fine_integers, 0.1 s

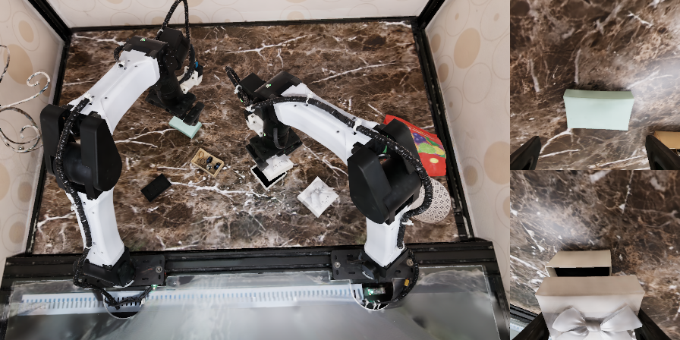R 262 -70 78, -19 2 -98, 52 -85 -12, 75. L 406 175 67, 0 3 -100, -54 -84 -2, 94. Camera 4 -27 811, 30 0 -95, -3 -100 -1
26237,-7023,7802,-29353,-8410,2721,7467,40620,17495,6705,-29910,8723,66,9450

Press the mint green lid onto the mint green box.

25860,-6737,7698,-29177,-8675,2949,7190,40348,17138,6707,-30055,9158,177,9487
